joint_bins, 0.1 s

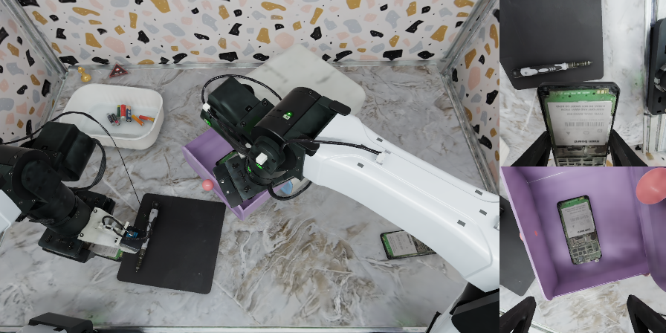R joints 51 105 101 -69 9 21, 273 -4 195, 30 12 -95, 48 -88 4, 88. L joints -9 70 58 -78 0 95, 176 280 139, 0 1 -100, -97 25 0, 57. Camera 7 -5 697, 50 3 -87, 3 -100 -2

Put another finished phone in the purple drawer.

130 115 112 123 134 160 255 95 129 128 134 128 99 45
